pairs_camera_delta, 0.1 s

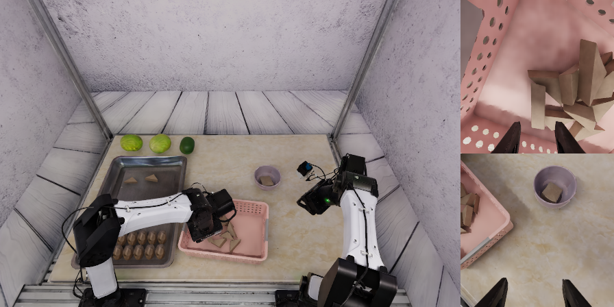R 249 145 802, -35 23 91, 78 -47 42, 54. L -78 281 861, 4 57 82, 92 -34 20, 33. Camera 887, -2 -67 -74

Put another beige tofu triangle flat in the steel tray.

R: position x=+0 y=+0 z=+0 rotation rx=+0.0 ry=+0.1 rz=+0.1 grip=+1 | L: position x=+2 y=+2 z=+1 rotation rx=+0.0 ry=+0.4 rz=-0.2 grip=-1
